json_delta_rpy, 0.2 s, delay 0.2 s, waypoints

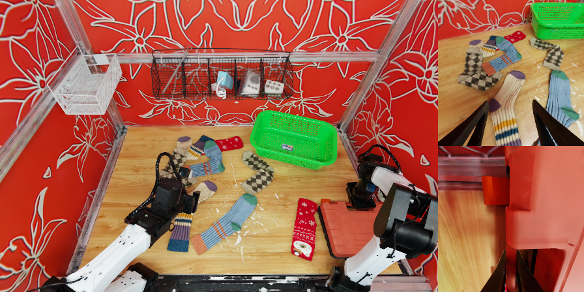R 282 -450 41, 3 -14 -99, -100 -1 -3, 12. L 288 180 137, 76 -27 -59, -34 -94 0, 70. Camera -133 65 875, 65 1 -76, 0 -100 -1

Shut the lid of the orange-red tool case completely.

{"right": {"position": {"x": -8.7, "y": 7.1, "z": 0.3}, "rotation": {"roll": 0.6, "pitch": 2.3, "yaw": 3.9}, "grip": 0.00}, "left": {"position": {"x": -0.4, "y": -0.4, "z": -0.7}, "rotation": {"roll": -0.1, "pitch": 0.0, "yaw": 0.1}, "grip": 0.77}}
